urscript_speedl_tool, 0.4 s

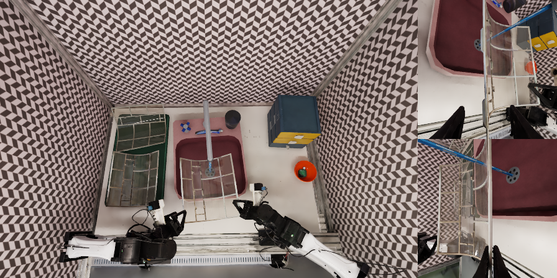R 109 950 63, -72 54 43, 61 80 1, 2. L -121 904 16, 47 62 63, 75 -66 10, 51. Camera 1150, 0 94 35, 100 0 0

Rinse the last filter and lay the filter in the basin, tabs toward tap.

speedl(in_tool([0.000, 0.000, 0.000, 0.00, 0.00, 0.00]), a=5) # right
rq_move(255) # right
speedl(in_tool([0.002, -0.007, 0.099, 0.00, 0.04, 0.02]), a=5) # left
rq_move(114) # left
